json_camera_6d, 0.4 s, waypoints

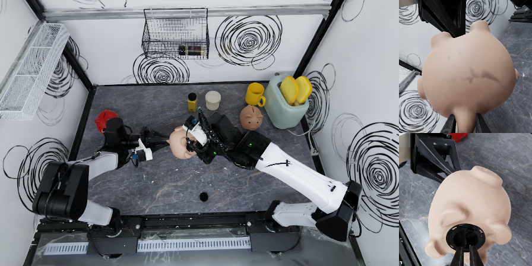R -13 45 729, -59 5 81, 57 -68 46, 8. L -123 30 793, 100 -3 2, 2 90 44, 21. Camera 915, 0 -51 -86
{"right": {"position": [-0.013, 0.045, 0.729], "rotation": [-0.572, -0.731, -0.373, 0.571, -0.681, 0.458], "gripper": 0.008}, "left": {"position": [-0.123, 0.030, 0.793], "rotation": [0.029, 0.443, -0.896, 0.017, 0.896, 0.444], "gripper": 0.021}}

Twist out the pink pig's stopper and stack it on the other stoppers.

{"right": {"position": [-0.025, 0.044, 0.745], "rotation": [-0.568, -0.730, -0.379, 0.569, -0.681, 0.461], "gripper": 0.008}, "left": {"position": [-0.123, 0.029, 0.794], "rotation": [0.032, 0.443, -0.896, 0.018, 0.896, 0.444], "gripper": 0.000}}
